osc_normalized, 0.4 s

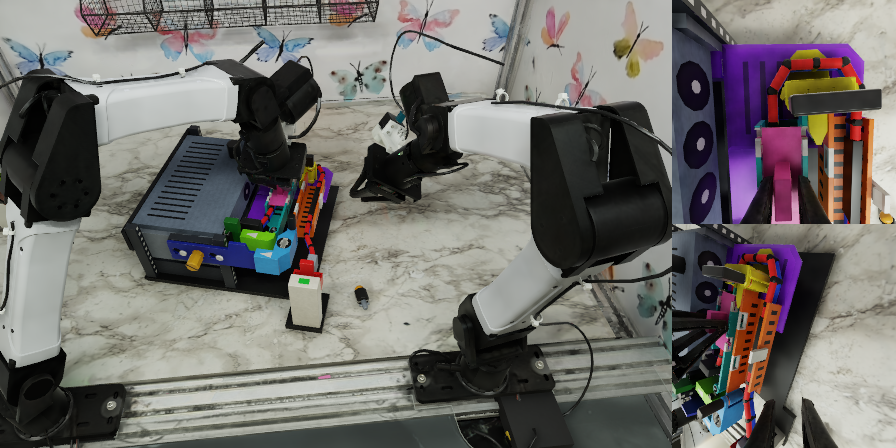R 282 -165 135, 32 58 -75, 6 -80 -59, 21. L 336 -31 121, 33 -9 -94, -26 -96 0, 20. Camera -307 -70 685, 69 -6 -72, -10 -100 -1

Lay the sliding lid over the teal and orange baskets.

[0.000, 0.000, 0.000, 0.000, 0.000, 0.000, 0.56, -0.005, -0.002, -0.003, 0.000, 0.005, 0.003, 0.61]
